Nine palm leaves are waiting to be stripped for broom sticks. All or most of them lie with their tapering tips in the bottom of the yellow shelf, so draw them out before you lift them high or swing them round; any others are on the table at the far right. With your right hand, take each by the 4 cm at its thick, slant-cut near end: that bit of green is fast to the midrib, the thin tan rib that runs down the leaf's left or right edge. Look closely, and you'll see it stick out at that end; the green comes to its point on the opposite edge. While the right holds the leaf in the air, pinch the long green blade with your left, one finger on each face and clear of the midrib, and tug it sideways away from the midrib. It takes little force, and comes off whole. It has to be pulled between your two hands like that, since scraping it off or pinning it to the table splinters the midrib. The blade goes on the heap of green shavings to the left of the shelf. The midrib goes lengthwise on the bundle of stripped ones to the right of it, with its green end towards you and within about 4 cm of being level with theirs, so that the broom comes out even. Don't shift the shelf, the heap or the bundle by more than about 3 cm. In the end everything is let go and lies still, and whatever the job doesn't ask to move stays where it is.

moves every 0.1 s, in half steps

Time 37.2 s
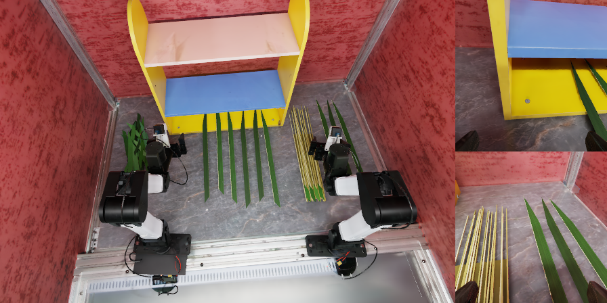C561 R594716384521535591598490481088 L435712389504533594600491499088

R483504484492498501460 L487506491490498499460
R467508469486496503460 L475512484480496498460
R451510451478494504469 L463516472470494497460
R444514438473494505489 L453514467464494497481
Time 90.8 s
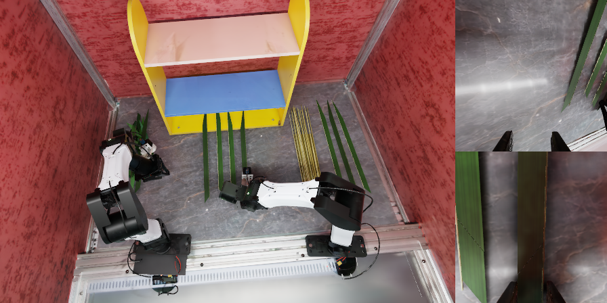C561 R514736331503594534600495505021 L434715347543590507588456520030

R507504493496500498480 L567496492504482484500
R507492489506500499480 L560494498503480486500
R508478485516500498490 L560498500503480486500
R515462469513496509490 L569498495505480488500
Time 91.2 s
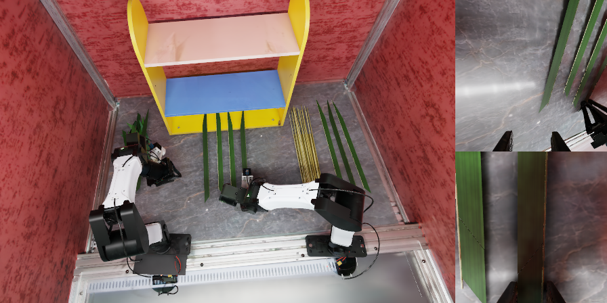C561 R514735330503593538600494506021 L446714344548587512584450523030

R523448454506490521490 L575494493505482488500
R526434444497484532490 L579492498507480491500
R512426441492480543490 L580494502507478491500
R493438451490482539490 L560498508505480492500
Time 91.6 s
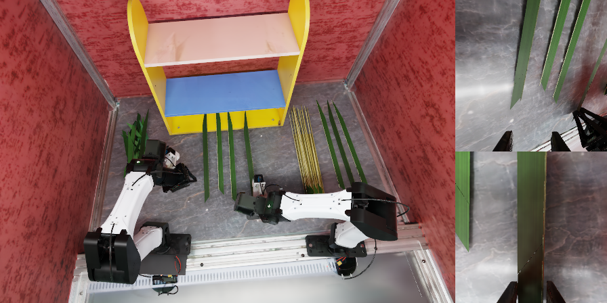C561 R522729321492593536599504512021 L460713339553584515580445523030

R493448449486474537490 L555498511505476492500
R497452447485466535490 L557498514507474493500
R496460457487470527490 L543500512506478497500
R494454463487466529490 L547494515509476495500
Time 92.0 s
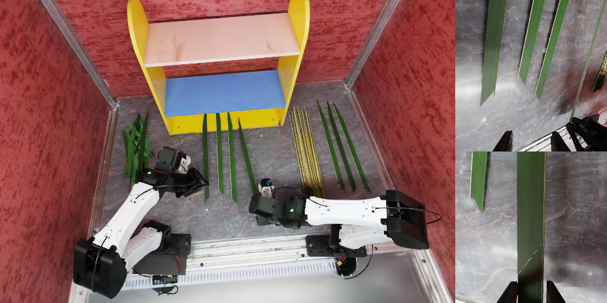C561 R525725315477593528596517523021 L470712336556581519577441525030

R495456467487460529490 L550494521511472493500
R507458471485452531490 L563496512513474491500
R507454475485448533490 L569490513515472489500
R502456482487442533490 L569486519517466488500
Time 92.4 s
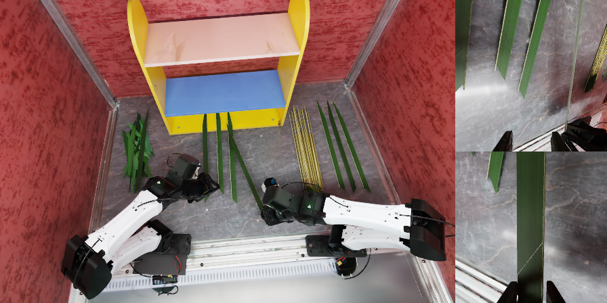C561 R529723313463591515588530536021 L481712332558578522574438526030

R502460484487438531490 L570482523518464484500
R499460494491436531490 L570482525520460482500
R494460497493438533490 L566480528520460480500
R488460495497446532490 L553482531518462484500
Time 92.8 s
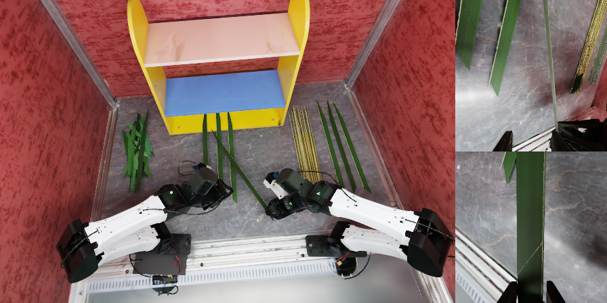C561 R532721316453588501577541549021 L493712328560574530568432528030

R478460500501456530490 L543484536518464484500
R469456505505468529490 L537484536518466484500
R467454513507476529490 L533486531515470485500
R466452521509484529490 L532488527515474487500
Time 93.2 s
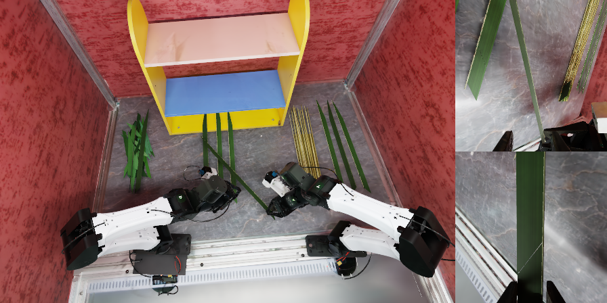C561 R532722317448585492568547557021 L499712329561569539562428532030

R466452523511486527490 L526488527513476487500
R466452523511488527490 L522488526513478489500
R466452523512490525490 L518488524513480489500
R465452525512490525490 L518490524513482491500
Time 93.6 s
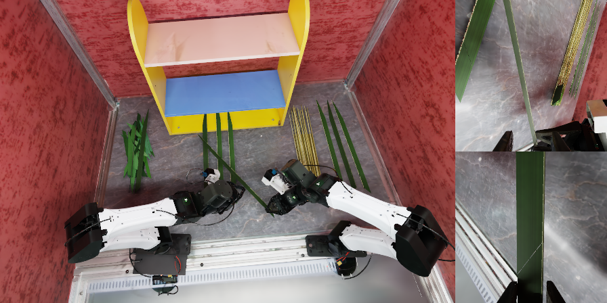C561 R531721318444583492565549558021 L502711329561566544557425533030

R465452525512490525490 L518492522511484491500
R468452521512492523490 L514494521511484493500
R470454517512492521490 L508494521509486495500
R473454513510492519490 L504492520508488497500
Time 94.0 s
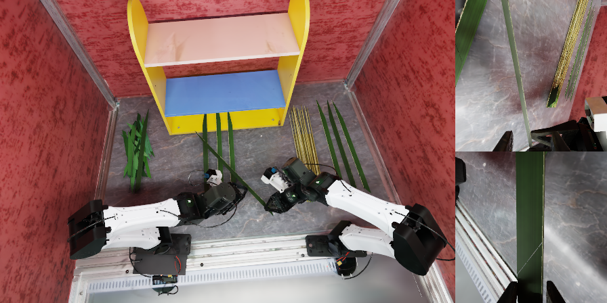C561 R530721320442581492563551559021 L504711329561564547555423533030

R473456513510492519490 L500494520508490497500
R473456513510494519490 L502494518508490497500
R475458514510494517490 L502494518508490497500
R479462512509494515490 L501496514506492499500
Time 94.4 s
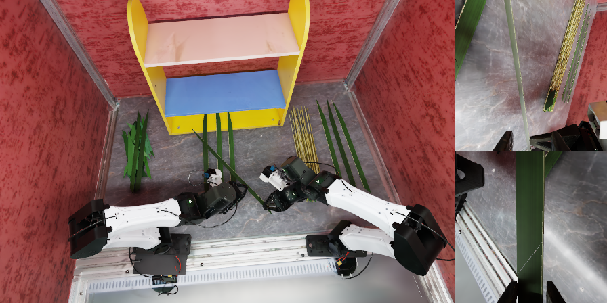C561 R528718321439579492560552561021 L504711330560562550553422533030

R485474507507496511490 L499498510
R494486501503498506490 L500500504
R498494498
hold
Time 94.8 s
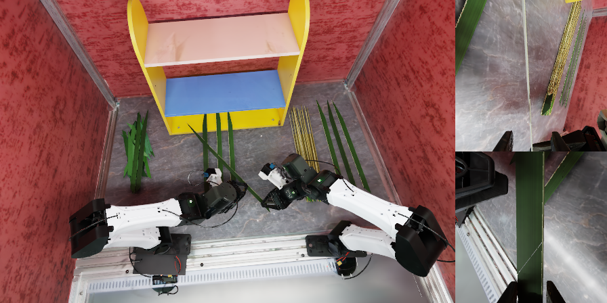C561 R526715322436577493557553563021 L504710331560561552552421533030

hold
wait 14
L511512513496498498500
L522524526494494495500
L522520524495494493500
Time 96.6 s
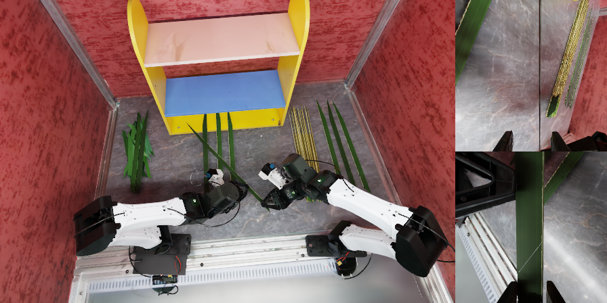C561 R526715322436577494557553563021 L505715332558564551554424535030

L516498518497496490500
L511478509501498486500
L507478509503498490485
L505482509503498492485
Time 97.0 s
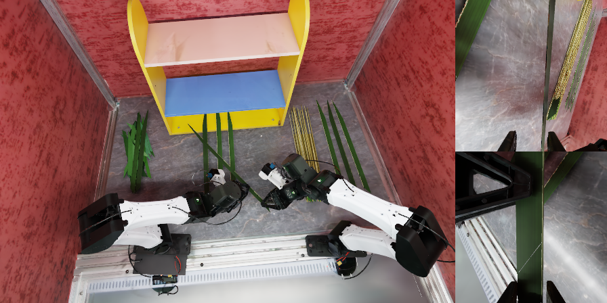C561 R526715322436577494557553563021 L506715333558564550553423536024

L503482508503498492492
L501486506501498494500
L501486506501498494500
L501486506
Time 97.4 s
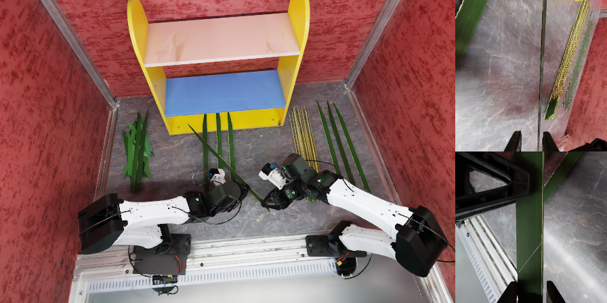C561 R526715322436577494557553563021 L507715333559563551551422536016

L502488504502498496485
L502490504502500496485
L502496502
hold
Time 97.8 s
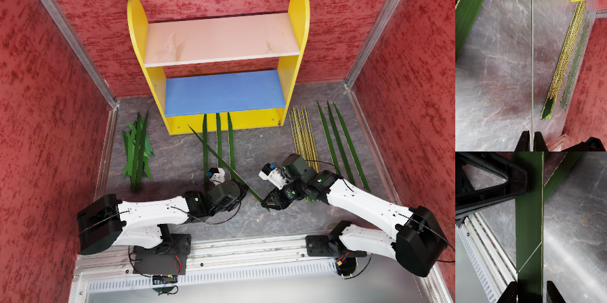C561 R526715322436577494557553563021 L507714334560561551550421536002

hold
hold
L493490491
L484482482
L471470471
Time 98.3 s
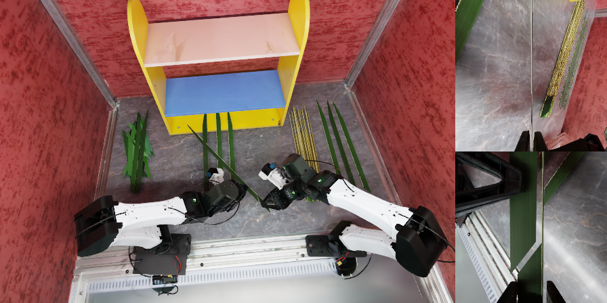C561 R526715322436576493557553563021 L506711333561560551549420535002

L461462464
L467484473499498508499
L473510483497496514499
L482524496496496516499
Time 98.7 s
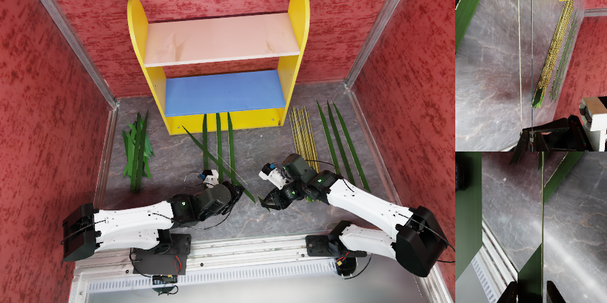C561 R526715322436577494557553563021 L503706329563558552546418535002

L490518499499496512499
L494512499499498510499
L496510500501498508499
L496506500499500506499
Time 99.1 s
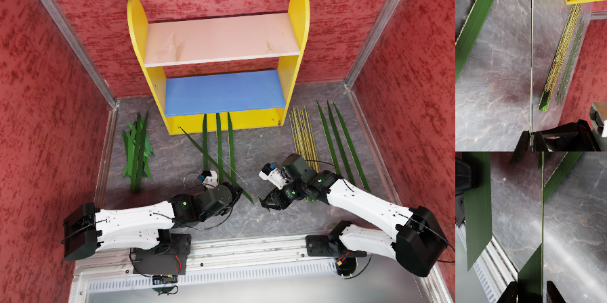C561 R526715322436577494557553563021 L501708329561560552548420536002

L500500500
L502496500
L504494500
L504494502
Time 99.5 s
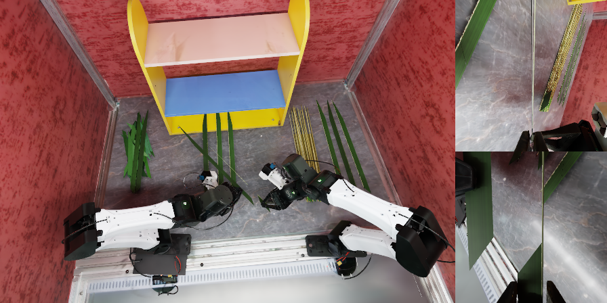C561 R526715322436577494557553563021 L501708329560561552549421537002

hold
hold
hold
R508496497510498505490 L484500500498498504499
R515492491517498508490 L466502503495496508499
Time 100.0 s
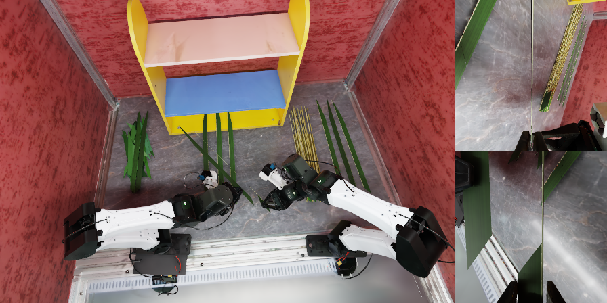C561 R527715321436577494557553563021 L501708329560562552550421537002

R527480491533500515490 L437506504489496513499
R532468497546500521490 L417508508484494517499
R522472504538500518490 L434512502487498515499
R525472516538504518490 L434520496482502520499
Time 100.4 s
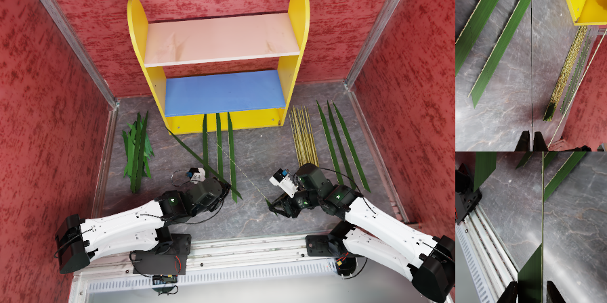C561 R533712318430571506554547570021 L490707331553567552551426543002

R530470523540506518490 L428526495480506522499
R528478521535506515490 L438520496482506518499
R532466525538508518490 L434518494482510518499
R537468528538510520490 L433520491480514520499
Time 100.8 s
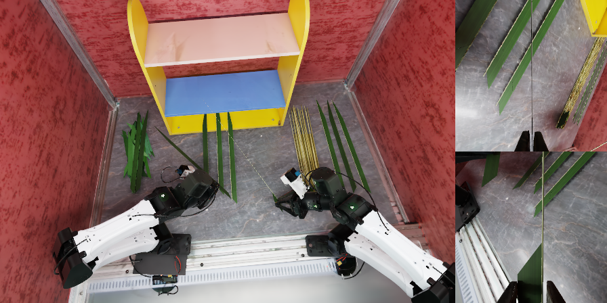C561 R539709321425562523555540573021 L479708334546575548556434550002

R530478521531506515490 L446518493484512517499
R532470521532506517490 L445518491482516516499
R536464524534508517490 L441518490480520516499
R555464537538518520490 L424516501478518518499
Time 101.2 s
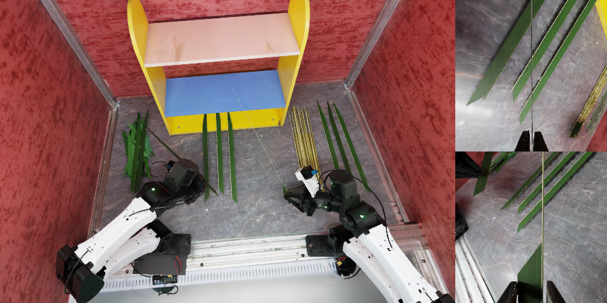C561 R547705327424551542562533571021 L468709337539581543560442555002

R559462538540520520490 L420516500478524520499
R532470519529506513490 L455514486483528514499
R530472517527506511490 L457516486483532512499
R536466524531508511490 L453514487483534512499
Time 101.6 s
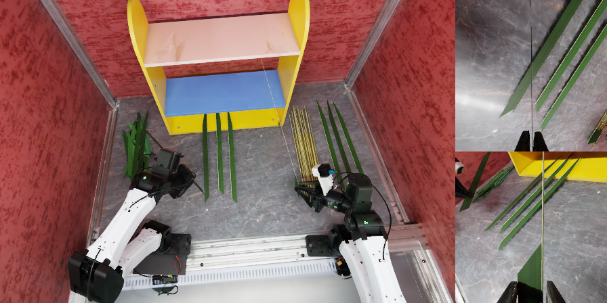C561 R555702331427541555568530567021 L458711339533588535568452556002

R536470526529512509490 L456506496487524509499
R540470526528514505490 L454504498487530509499
R542468526528516503490 L450506495485534511499
R543472528524516500490 L452504497487528507499
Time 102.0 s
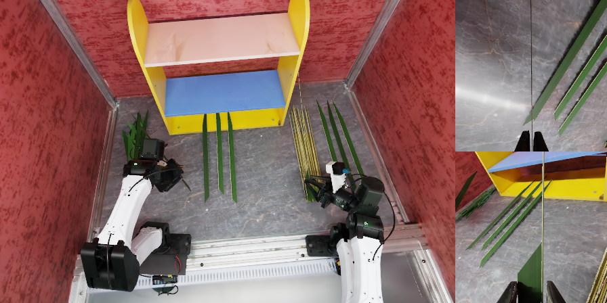C561 R566700337437532571578528556021 L446711343528593526575462554002

R544482526518520496490 L448504499487532507499
R546486523515520491490 L444504497487536507499
R544492522511520491490 L448502499487532505499
R548504519501524488490 L446504499489536505499
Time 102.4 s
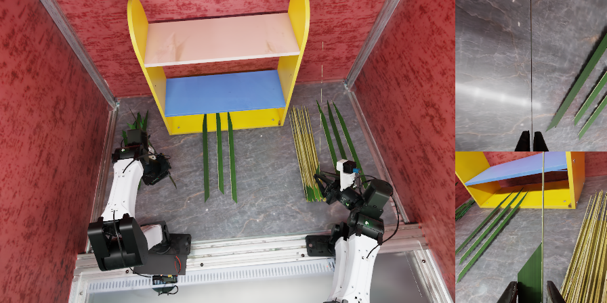C561 R574699340448530580585526546021 L435711347524595518583470547002

R545514516494526483490 L442506496490538503499
R539514512491522485490 L452506493490532501499
R541520508484526480490 L450508495492532499499
R544526506476526478490 L448510495492534499499
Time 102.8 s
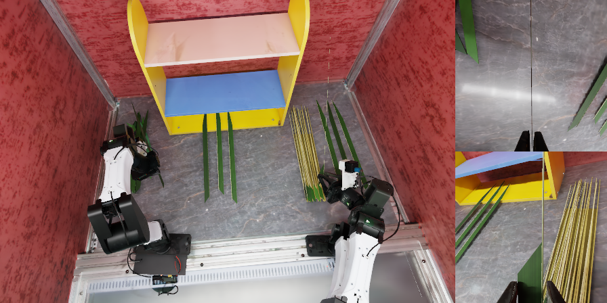C561 R579703341459540582591525533021 L425712349523596512589474537002

R542534502470526473490 L436514498492534499499
R538544498465526472490 L432520499492534499499
R533550493461524470490 L436524498492534499499
R533550491459522468490 L438526496494532497499
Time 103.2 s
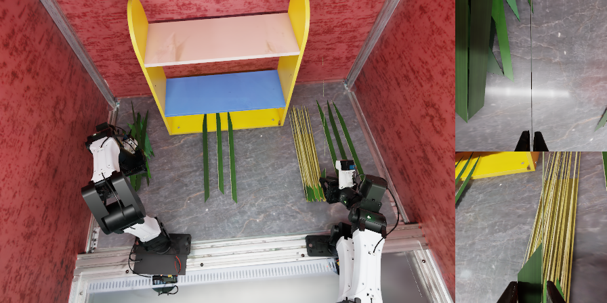C561 R582712340472560575596519521021 L412715353522597507594477526002

R533548491459522468490 L440528496494530495499
R535546491461522468490 L444530497494526495499
R530528497474520473490 L467522493497520494499
R528520499480518476490 L475522492497518494499
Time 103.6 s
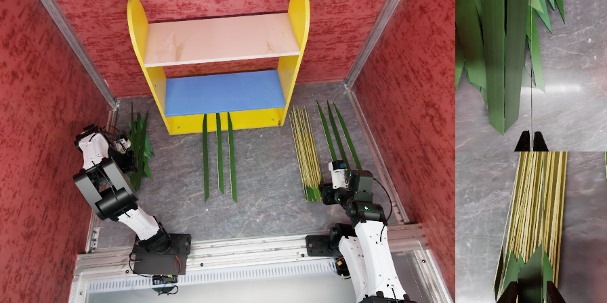C561 R584721337484578561599510513021 L402720354522597503596477516002

R524512502486514479490 L477520494499516494499
R518512502486512481490 L474520499499514494499
R516508504488510483490 L478520498499512494499
R513502507491510485490 L484518496499510494499
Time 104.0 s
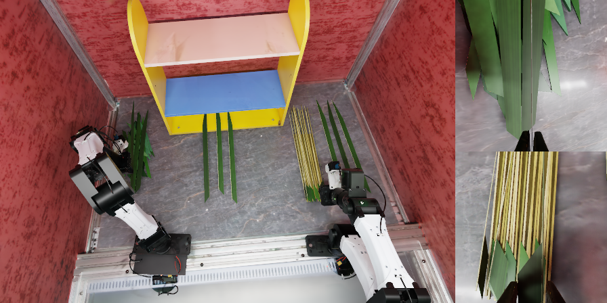C561 R585725336492585552599503510021 L398722355523597502597477511002

R513496509495508487490 L488514497499508494499
R509494511497506490490 L490514497499506494499
R507492511499506492490 L492514495499504494499
R505492511499504492490 L492514495499504492499
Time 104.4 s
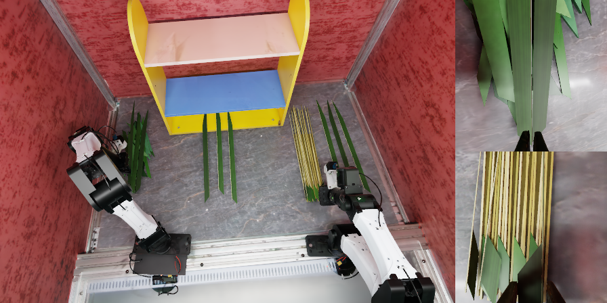C561 R585728335498589546600499508021 L395724356523597501597477507002

R505492511499504492490 L492514495499504492499
R505490513501504492490 L496510496499502492499
R505486515505504494490 L503508494497502494499
R505482515506504497490 L507504493497500494499
